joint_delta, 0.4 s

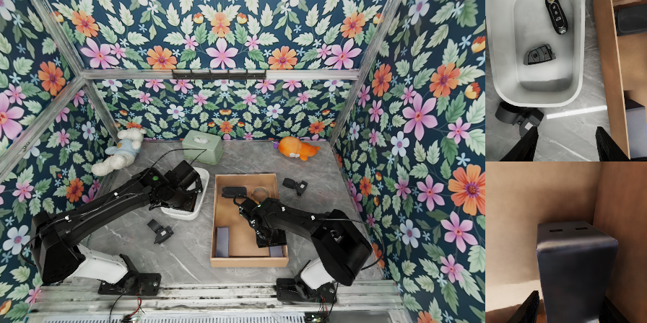R joints 46 84 45 -61 10 43, 147 -199 40, 0 -25 -97, 6 -97 25, 56. L joints -44 80 70 -64 -11 -34, 235 129 164, 32 -5 -94, -14 -99 0, 60. Camera -157 -83 882, 64 1 -77, 3 -100 1

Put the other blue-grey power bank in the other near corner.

R508485539461493511499 L500500500500500500499
